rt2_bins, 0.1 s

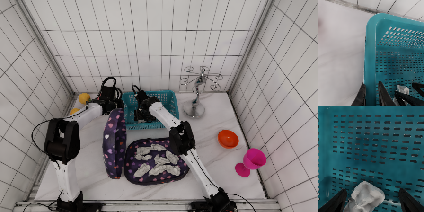R 493 37 34, 28 24 -93, 17 -97 -20, 79. L 525 171 106, 60 -19 -78, 6 -96 28, 16. Camera -125 -58 887, 64 0 -76, -1 -100 0

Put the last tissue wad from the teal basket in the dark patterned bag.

0 128 128 127 128 128 128 37 128 128 128 128 129 128 255
